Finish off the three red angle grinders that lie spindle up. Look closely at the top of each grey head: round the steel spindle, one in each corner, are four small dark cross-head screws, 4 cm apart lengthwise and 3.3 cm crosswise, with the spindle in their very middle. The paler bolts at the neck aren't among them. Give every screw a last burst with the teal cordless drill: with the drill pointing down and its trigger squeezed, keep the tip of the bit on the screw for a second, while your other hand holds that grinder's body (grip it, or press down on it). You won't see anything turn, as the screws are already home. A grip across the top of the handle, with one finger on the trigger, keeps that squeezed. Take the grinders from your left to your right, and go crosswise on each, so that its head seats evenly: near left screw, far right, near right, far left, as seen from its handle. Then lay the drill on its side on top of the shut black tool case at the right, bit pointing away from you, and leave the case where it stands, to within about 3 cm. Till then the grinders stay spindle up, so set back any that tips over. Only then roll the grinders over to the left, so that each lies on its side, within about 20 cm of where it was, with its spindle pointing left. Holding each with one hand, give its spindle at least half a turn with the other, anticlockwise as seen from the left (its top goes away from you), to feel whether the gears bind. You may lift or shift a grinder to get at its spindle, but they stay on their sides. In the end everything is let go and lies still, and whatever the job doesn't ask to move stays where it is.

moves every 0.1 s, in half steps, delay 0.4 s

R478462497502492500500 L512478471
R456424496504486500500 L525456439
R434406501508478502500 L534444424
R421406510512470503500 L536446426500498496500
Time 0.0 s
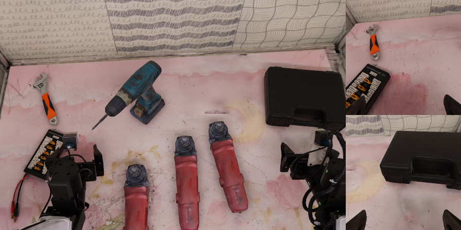C562 R585705336494542591600504505094 L432708333482544588598512514093

R423436510506470502500 L528474431494496496500
R419464508500468500500 L528498425486494495500
R413460512504468500500 L528502423484494495500
R409452517508468500500 L530500425486494495500
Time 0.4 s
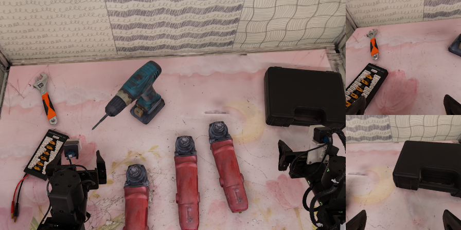C562 R579695336487538592599505512094 L437700326485540590599512511093

R409456521510470501500 L528500427486492495495
R409466525508472500500 L526502427486492495495
R409474525508474500500 L526500429488490497500
R406474527508474500500 L523490433492488496500
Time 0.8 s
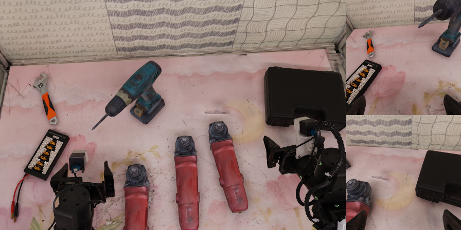C562 R567689337473537589596506527094 L444694316489541591599508508093

R406472527510474503500 L525482437496486496500
R408468529512474503500 L521478439498486494500
R406470531514474503500 L515478445500484494500
R404472533516474505500 L509480450500482494500
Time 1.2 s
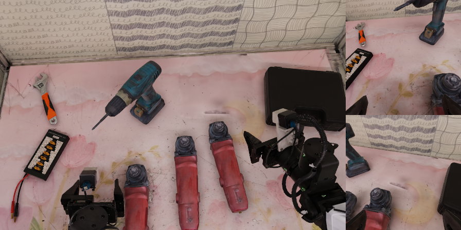C562 R553686340460535585591506541094 L453695305494547588600506504089

R404472533516474505500 L506480454502482494500
R404476533516474505500 L506482458502482494500
R404474533516474505500 L504486462502484496500
R404476533516474505500 L502484466504484494500
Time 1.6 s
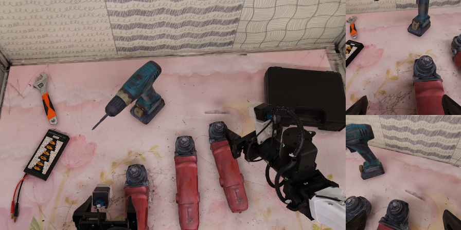C562 R539686344449534579585505552094 L461693295498550587600503501089

R404482531516472505500 L504482466506486494500
R404488531516472505500 L506482466506488494500
R404492531516470505500 L506482468506488494500
R406496531514472505500 L506484468506490492500
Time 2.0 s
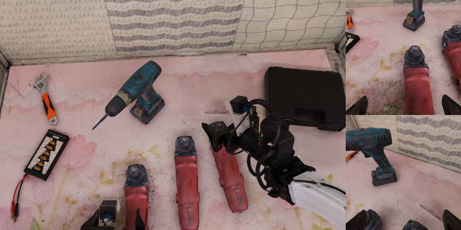C562 R525686349439531573578505562094 L467693287498552585600500502089

R406498531514474505500 L506484466508490492500
R412500528514478505500 L508484468508492492500
R433498519512482505500 L501482480508492494500
R447500515510488503500 L495484486508492494500
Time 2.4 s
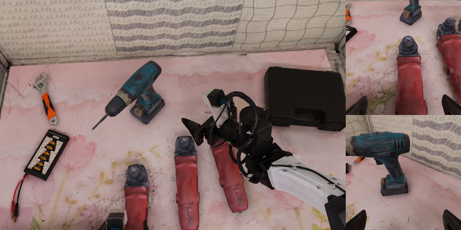C562 R511687354430528566569503572094 L471694281498554584600499503089

R455500516508492502500 L495484486508494496500
R455500520508496502500 L499488484508496498500
R459504516506496502500 L499486488508496500500
R465506512 L496486492508496500500
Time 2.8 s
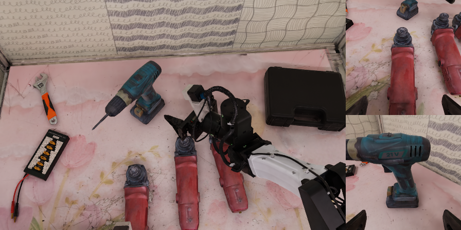C562 R500690358424525559562502579094 L474695275500555584600494504089

R473504513 L496486494508498502500
R475502513 L494486494506500502500
R477502513 L494488496506500504500
R477504513 L492488496506500504500
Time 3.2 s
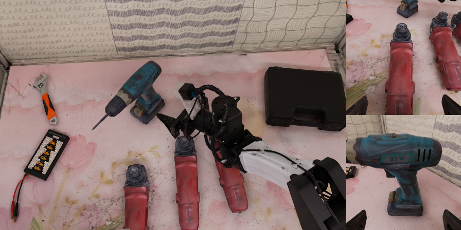C562 R494692360422524558560501580094 L475696272500554584599491506089

R477506513 L492490494506500506500
R481504511 L492488496506500506500
R486500507 L492486500506500508500
R490498505 L490484503506500508500
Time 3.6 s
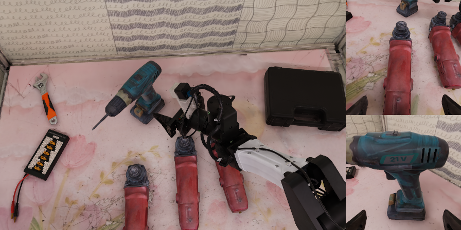C562 R492693361421523557559501581094 L476697270501554584599489506089

R490496505 L492484504506500508500
R490496505 L492484504506500508500
R492496506 L492484504506500508500
R492496504 L492486504506502508500
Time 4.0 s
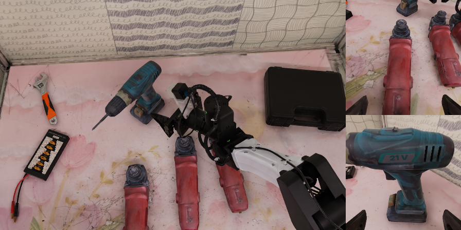C562 R491694362421523557559501581094 L476697269501554584599489506089

R496496504 L492490504504502508500
R498496504 L494492504504502504500
R500496502 L498494504
L502496502
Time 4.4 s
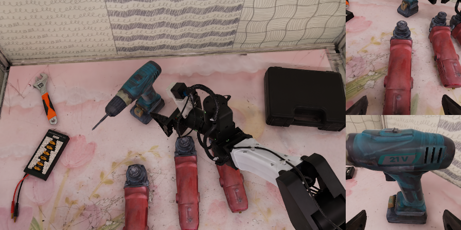C562 R490694363421523557559501581094 L476696269500553585599490507089

L502496502
hold
hold
hold
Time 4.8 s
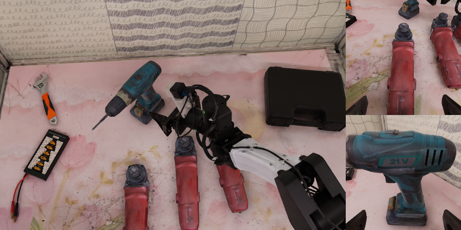C562 R489694363421522558559500581094 L475696270498552585599492507089

hold
hold
hold
hold
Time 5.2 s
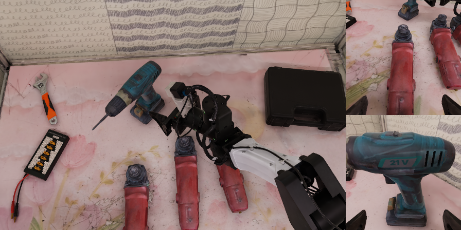C562 R489693363421522558559500581094 L475695270499552586599492506089

R483504513502502502500
R467506526506504504500
R452508538506504504500
R448510537504504502500
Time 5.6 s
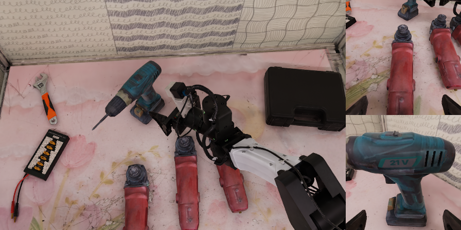C562 R489693363421522558559500581094 L475695270499552586600492506089

R454506536
R462504534
R472510529494504500500
R483516517492502498500
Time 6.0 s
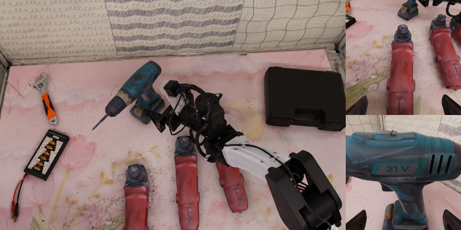C562 R484695367421519559560498580094 L475695270499552586599492506089

R485522511492502498500
R486522509492502498500
R483518511492502498500
R483516511492502498500
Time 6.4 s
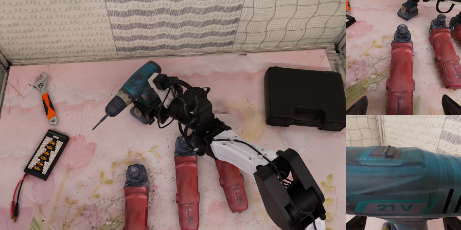C562 R478694372422515560560497580094 L475695270499552586599492506089

R488514507494500498500
R490514507494500498500
R489516509492500498500
R490516507494500498500
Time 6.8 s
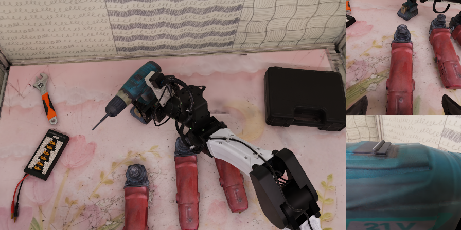C562 R475695374422516560561497579094 L475695270499552586599491506089

R492514504494500498500
R494514500494500498500
R496512500494500498500
R496512500
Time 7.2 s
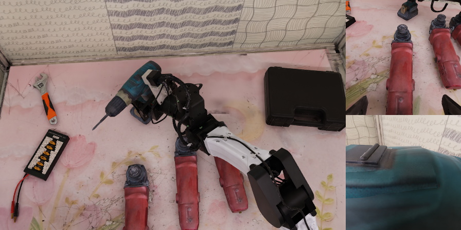C562 R474695376422516560561497579094 L475695270499552586599491506089

R498510500
R498510500
R498508500
R500504500
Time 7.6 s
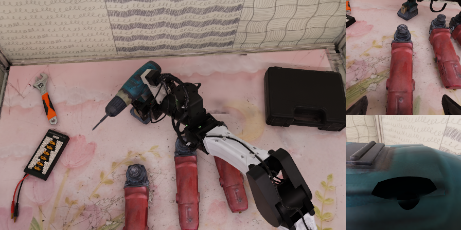C562 R473696376422517560561497579094 L475695270499552586599491506089

hold
hold
hold
hold
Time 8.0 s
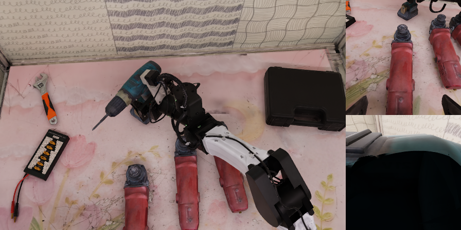C562 R473697376422519560561498579094 L475695270499552586599491506089

R500496500
R500494500
R500494500500500500460
R500494500500500500460
R500494500500500500460
R500496500498500502460
R500496500498500502460
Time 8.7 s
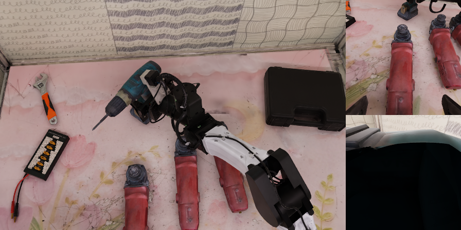C562 R473697376422519560561499579085 L475695270499552586599491506089

R500496500498500502460
R498448502509500511490
R496400504521500519490
R496354504531498528490
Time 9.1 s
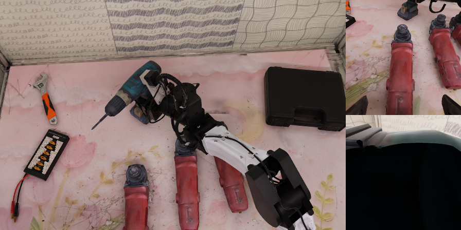C562 R473697376423519561561497579062 L475695270499552586599491506089

R496356504531498528490
R496310502540498534490
R496310502540498534490
R496312502540498534490
R496312502540498534490
R496314502540498534490
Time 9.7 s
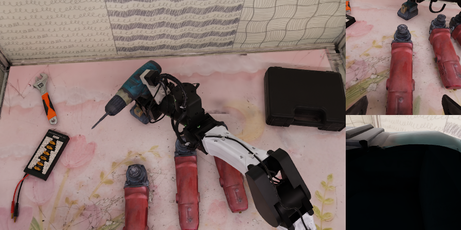C562 R473697376423519561562497579061 L475695270499552586599491506089

R496314502540498534490
R496314502540498534490
R496316500542498532490
R496322500542498530490
R498332500543498528490
R500346498539498524490
R504322494546500530490
R509310490550500535490
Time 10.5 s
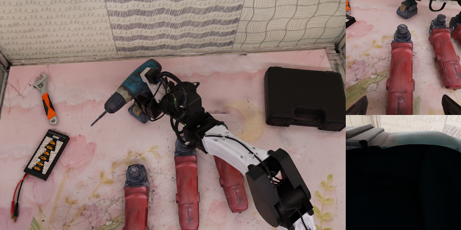C562 R473695377423517561562500579061 L475695270499552586599491506089

R515310485550500535490
R519320477546502532490
R526340461539512522490
R531356448531524516490
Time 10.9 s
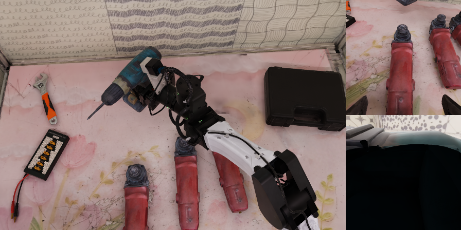C562 R472677377421503561561496579061 L475695270499552586599491506089

R531390442526540507490
R529424439522550501490
R529462449516558497490
R532498466508564492490
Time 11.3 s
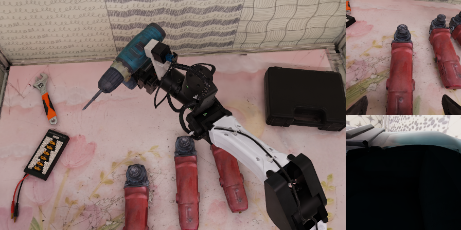C562 R474649373422480559561488578061 L475695270499552586599491506089

R539522478503570488490
R545532484499574486490
R547538482495574482490
R545538476493574482490
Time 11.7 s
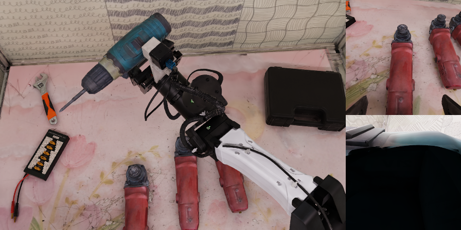C562 R476624358433466566574481565061 L475695270499552586599491506089

R539554474489570477490
R533574474485566471490
R525598477482562467490
R519614483478558463490
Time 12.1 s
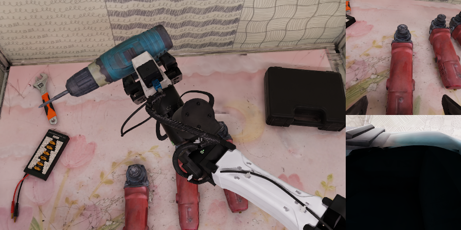C562 R480619350453466582588477541061 L475695270499552586599492506089

R512610497480544467490
R508608500480542465490
R502608502480538465490
R496608502480536465490
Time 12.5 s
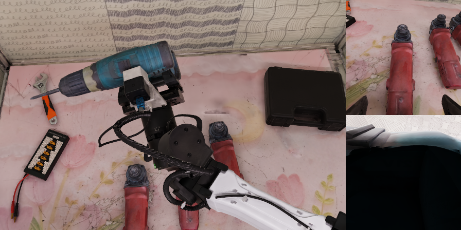C562 R484618342476471592595472516061 L475695270499552586599492506089

R486608503480532467490
R478608507480528467490
R471608513480528467490
R465618516480526465490
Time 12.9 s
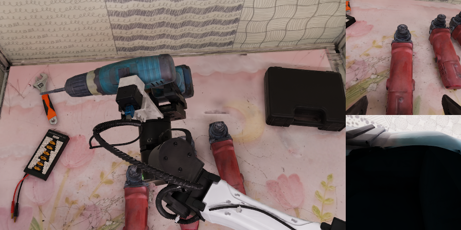C562 R488622339492478597594466500061 L475695270499552586599492506089

R459628520478524463490
R455636522474524459490
R453630522476516461490
R453622522480508463490
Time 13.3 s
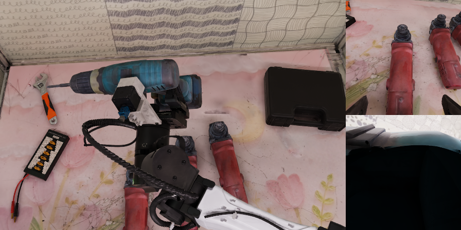C562 R491621336506482598592464487061 L475695270499552586599492506089

R453616522482502463490
R451612521484498463490
R449612523484498463490
R447612523486496463490
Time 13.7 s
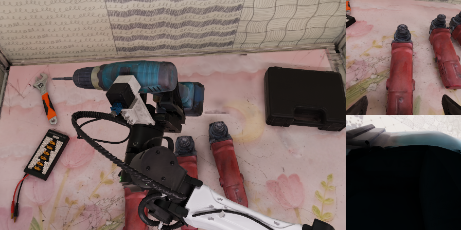C562 R492623336517486597590462479061 L475695270499552586599492506089

R449608521486496465490
R455594518487496471490
R467568512491496480490
R482536505495496488490
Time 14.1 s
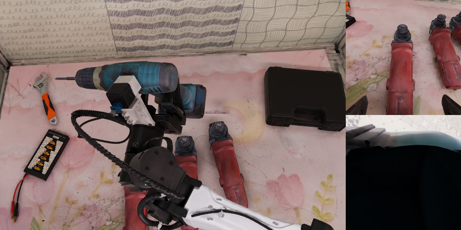C562 R492625336519487597589460477061 L475695270499552586599492506089

R494510500
R502496498
R506496498
R508496498
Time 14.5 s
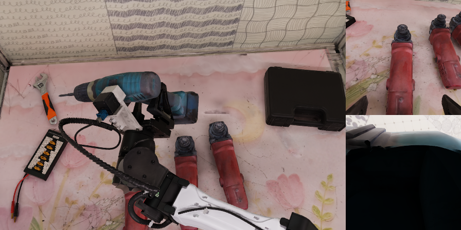C562 R486637339517491598583447481061 L475695270499552586599492506089

R508494498
R508490498502502506490
R508488498504502506490
R508488498504502506490
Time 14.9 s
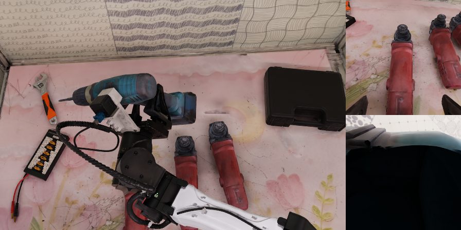C562 R485639339515491599581445483061 L475695270499552586599492506089

R506488498502502506490
R506492498
R504494498
R504494498
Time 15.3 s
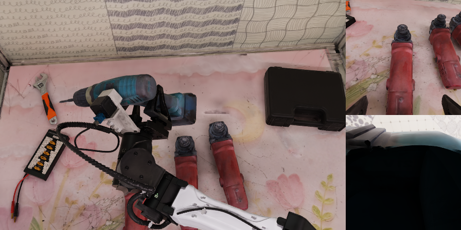C562 R485639339515491599582445483061 L475695270499552586599492506089

R504496498498502496490
R502496498499502490490
R500502500493502476490
R498506500490502461490
R496512500487502447490
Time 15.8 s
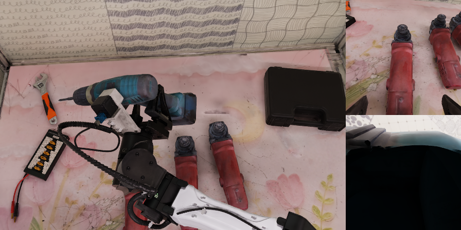C562 R486639339515491598582446482061 L475695270499552586599492506089

R494514500485502439490
R494516498485502433490
R492520498486502431490
R490522497486500429490
